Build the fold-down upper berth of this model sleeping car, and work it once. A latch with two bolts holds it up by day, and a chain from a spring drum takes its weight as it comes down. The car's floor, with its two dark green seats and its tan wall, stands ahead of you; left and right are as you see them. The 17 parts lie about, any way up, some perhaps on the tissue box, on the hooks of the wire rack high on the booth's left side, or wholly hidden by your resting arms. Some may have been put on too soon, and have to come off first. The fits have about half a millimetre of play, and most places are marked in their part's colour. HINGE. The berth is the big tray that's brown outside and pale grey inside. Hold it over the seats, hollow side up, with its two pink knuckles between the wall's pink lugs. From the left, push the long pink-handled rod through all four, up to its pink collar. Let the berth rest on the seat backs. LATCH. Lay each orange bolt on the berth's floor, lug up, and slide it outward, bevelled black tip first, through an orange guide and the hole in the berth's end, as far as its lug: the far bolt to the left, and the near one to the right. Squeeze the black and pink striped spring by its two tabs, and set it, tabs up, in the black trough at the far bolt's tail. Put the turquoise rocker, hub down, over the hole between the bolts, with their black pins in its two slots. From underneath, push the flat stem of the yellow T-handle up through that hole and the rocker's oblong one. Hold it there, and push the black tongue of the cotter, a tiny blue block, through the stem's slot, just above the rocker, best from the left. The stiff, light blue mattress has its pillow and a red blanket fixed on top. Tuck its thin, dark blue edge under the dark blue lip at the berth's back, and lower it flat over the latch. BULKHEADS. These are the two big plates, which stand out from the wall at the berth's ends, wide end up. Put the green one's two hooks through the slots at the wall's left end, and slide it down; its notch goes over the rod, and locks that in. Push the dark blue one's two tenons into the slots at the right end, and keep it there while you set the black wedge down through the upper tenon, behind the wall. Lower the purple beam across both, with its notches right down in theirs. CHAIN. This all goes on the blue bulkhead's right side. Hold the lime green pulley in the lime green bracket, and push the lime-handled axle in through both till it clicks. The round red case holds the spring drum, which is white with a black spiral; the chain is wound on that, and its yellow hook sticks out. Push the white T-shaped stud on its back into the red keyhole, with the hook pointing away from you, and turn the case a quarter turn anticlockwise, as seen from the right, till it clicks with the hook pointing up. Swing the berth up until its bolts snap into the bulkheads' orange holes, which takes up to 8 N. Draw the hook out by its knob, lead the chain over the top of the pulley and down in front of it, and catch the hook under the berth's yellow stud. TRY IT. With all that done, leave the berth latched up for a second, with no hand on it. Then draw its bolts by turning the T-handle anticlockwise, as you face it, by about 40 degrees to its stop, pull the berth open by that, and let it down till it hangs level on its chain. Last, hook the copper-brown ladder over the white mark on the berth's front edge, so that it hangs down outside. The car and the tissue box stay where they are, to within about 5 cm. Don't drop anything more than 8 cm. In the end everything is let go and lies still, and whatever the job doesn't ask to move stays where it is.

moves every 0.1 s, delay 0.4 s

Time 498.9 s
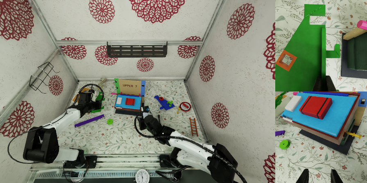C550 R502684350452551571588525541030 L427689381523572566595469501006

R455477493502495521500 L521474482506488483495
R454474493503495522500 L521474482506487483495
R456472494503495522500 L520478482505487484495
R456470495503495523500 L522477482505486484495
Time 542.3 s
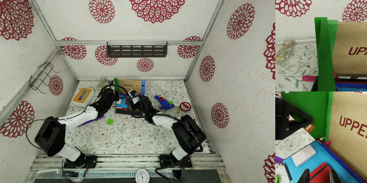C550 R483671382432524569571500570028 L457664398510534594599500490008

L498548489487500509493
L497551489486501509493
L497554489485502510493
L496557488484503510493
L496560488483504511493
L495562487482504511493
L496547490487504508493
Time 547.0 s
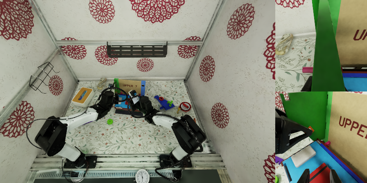C550 R483671382432524569571500570028 L456672395510539591599503488028

L499473479506499496500
L498479482504499497500
L498486483502498498500
L498493485
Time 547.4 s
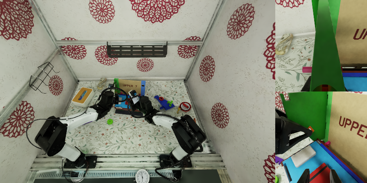C550 R483671382432524569571500570028 L456671395510538592599503488028

L498495483
L497493485
L496492487501498498500
L497492488
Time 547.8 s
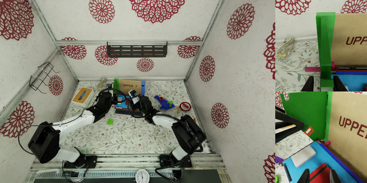C550 R483671382432524569571500570028 L456665390511534593599502487028

L498493488
L498493487
L498494490
L498495493
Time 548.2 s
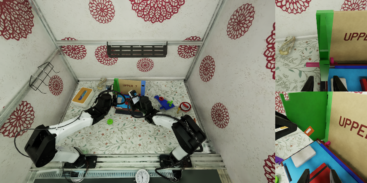C550 R483671382432524569571500570028 L456664387511535593599502487028

L498496496
L499496496
L499496496
L499496497
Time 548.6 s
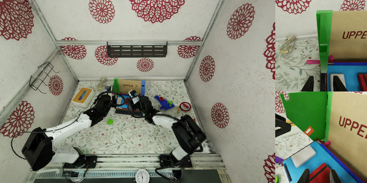C550 R483671382432524569571500570028 L455663384511535593599502487028

L499497498
hold
hold
hold
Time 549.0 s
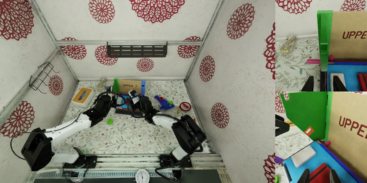C550 R483671382432524569571500570028 L455663383511535593599501488028

hold
R515501499500497495540
R530501497499494490540
R536502495498492487530
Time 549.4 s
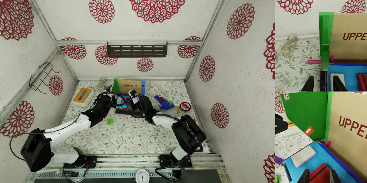C550 R483671382432524569571500570028 L455662383510534593599500489028

R537508491496488483510
R534517487494485480505
R526521488493485482500
R528522487492484480500
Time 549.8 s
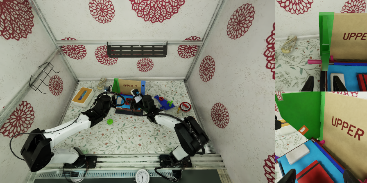C550 R489669383433526570572497570069 L455662383510534593599500489028

R530522487492482479500
R523518487493485483500
R524520487492484482500
R525525486491482480500
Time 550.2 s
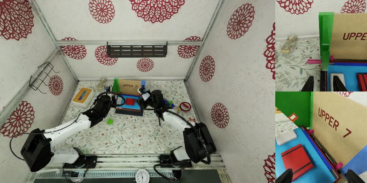C550 R502668384434537565566487574076 L455662383510534593599500489028

R531526491490481478500
R536532494489481476500
R533538492487480475500
R530539490486479476500
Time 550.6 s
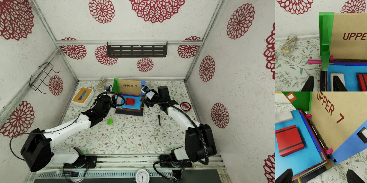C550 R512669385436550558555478581076 L455662383510534593599500489028

R529537490486480476500
R530536491486481476500
R531536492486482475500
R532537494486483475500
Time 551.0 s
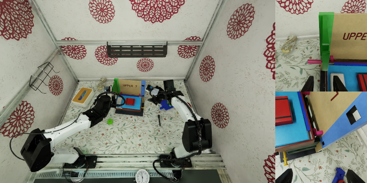C550 R524672389443566548538469587076 L455662383510534593599500489028

R532537495486483474500
R533537495486483474500
R531537496486484474500
R531537497486484475500
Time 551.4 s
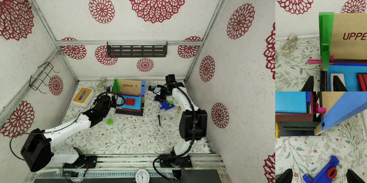C550 R533677393454581537517467593076 L455662383510534593599500489028

R529538500485484475500
R527538502485485475500
R524540504485485474500
R521540503485485474500
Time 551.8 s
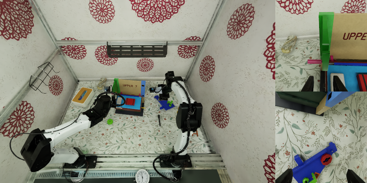C550 R542683398471592528496470595076 L455662383510534593599500489028

R517540504485485475500
R512538502485486477500
R508534499486488480500
R506531495486490483500
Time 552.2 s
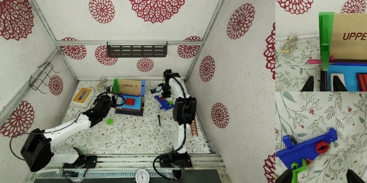C550 R551689406491597522478477595076 L455662383510534593599500489028

R505528493487492486500
R504526491487493489500
R503526489487494490500
R502525488487494491500
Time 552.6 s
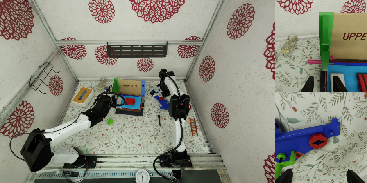C550 R554696413508598518465486592076 L455662383510534593599500489028

R500525488487494492500
R499525489487494492500
R499525489487495492500
R500524486487496494500
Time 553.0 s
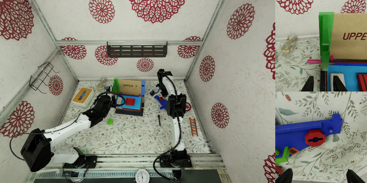C550 R555698416517597518459490591076 L455662383510534593599500489028

R500523482487497495500
R500521480487497496500
R500520481488497497500
R499520481488497497500
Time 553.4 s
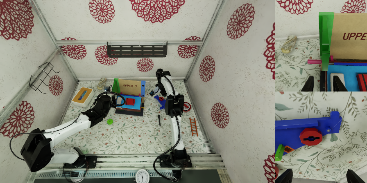C550 R555700419521596518456493590076 L455662383510534593599500489028

R499520482488498497500
R499520483489498497500
R499516487491499498500
R500507492496499499500
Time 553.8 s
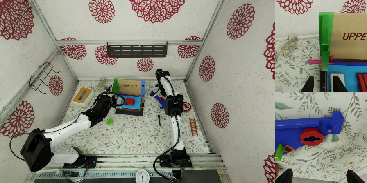C550 R556700418522596517456495589076 L455662383510534593599500489028

R501500496
R501498499
R500492504
R499490505504500501500
